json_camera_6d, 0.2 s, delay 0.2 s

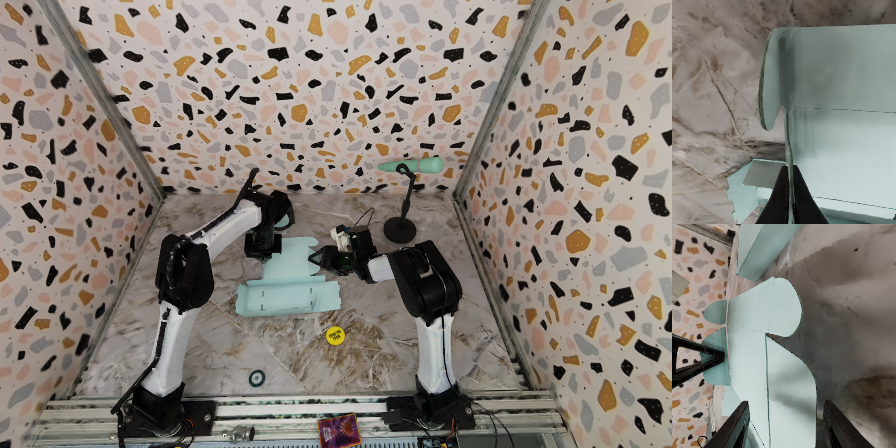R -59 116 967, -83 6 55, 52 41 75, 51. L -220 109 942, -16 65 75, 98 3 19, 1. Camera 858, 1 -66 -75
{"right": {"position": [-0.059, 0.116, 0.967], "rotation": [0.177, -0.910, 0.374, 0.522, 0.409, 0.749], "gripper": 0.051}, "left": {"position": [-0.220, 0.109, 0.942], "rotation": [-0.107, -0.763, 0.637, 0.981, 0.025, 0.195], "gripper": 0.001}}

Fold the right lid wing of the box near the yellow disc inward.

{"right": {"position": [-0.065, 0.108, 0.964], "rotation": [0.184, -0.915, 0.358, 0.509, 0.400, 0.762], "gripper": 0.030}, "left": {"position": [-0.219, 0.106, 0.943], "rotation": [-0.109, -0.769, 0.630, 0.981, 0.019, 0.193], "gripper": 0.000}}
